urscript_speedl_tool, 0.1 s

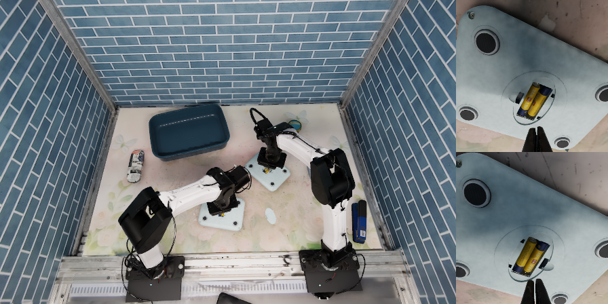R 160 931 479, 1 100 -1, 94 -1 -34, 0. L -34 924 300, 0 100 0, 96 0 27, 0. Camera 980, -1 86 51, 100 1 0

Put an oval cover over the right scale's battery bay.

speedl(in_tool([-0.002, 0.004, 0.003, 0.00, 0.00, 0.00]), a=5) # right
rq_move(255) # right
speedl(in_tool([0.000, 0.000, 0.000, 0.00, 0.00, 0.00]), a=5) # left
rq_move(255) # left
